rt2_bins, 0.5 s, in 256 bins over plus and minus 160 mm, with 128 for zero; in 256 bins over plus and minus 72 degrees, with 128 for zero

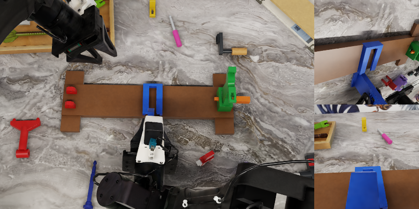R 251 -12 63, 97 -3 -23, -4 -100 -4, 28. L 371 81 134, -11 -57 -82, 19 -82 54, 30. Camera -4 -6 834, 36 -2 -93, 1 -100 3

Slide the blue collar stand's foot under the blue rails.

0 125 128 118 127 130 127 178 128 128 128 128 128 128 171
